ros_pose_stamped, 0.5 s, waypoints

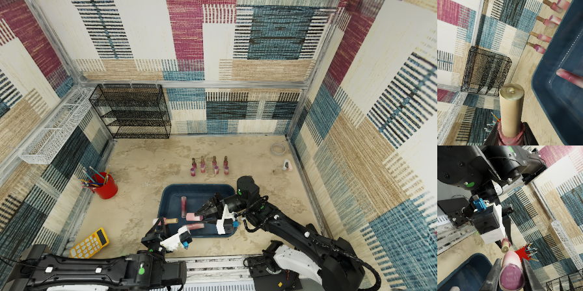R 130 -30 273, -21 98 -5, 58 17 80, 24. L 153 104 210, 97 -10 -21, -23 -30 -93, 24. Camera -116 -48 911, 65 -10 -75, -14 -99 2
right_pose: {position: {x: 0.1302, y: -0.0299, z: 0.2728}, orientation: {x: -0.157, y: -0.708, z: -0.626, w: 0.288}}
right_gripper: {position: 0.0238}
left_pose: {position: {x: 0.1526, y: 0.1044, z: 0.2104}, orientation: {x: -0.607, y: 0.485, z: -0.530, w: 0.338}}
left_gripper: {position: 0.0240}

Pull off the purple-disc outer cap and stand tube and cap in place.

right_pose: {position: {x: 0.1646, y: -0.0519, z: 0.2553}, orientation: {x: -0.344, y: -0.647, z: -0.627, w: 0.265}}
right_gripper: {position: 0.0000}
left_pose: {position: {x: 0.2151, y: 0.1086, z: 0.2092}, orientation: {x: -0.679, y: 0.505, z: -0.495, w: 0.197}}
left_gripper: {position: 0.0000}
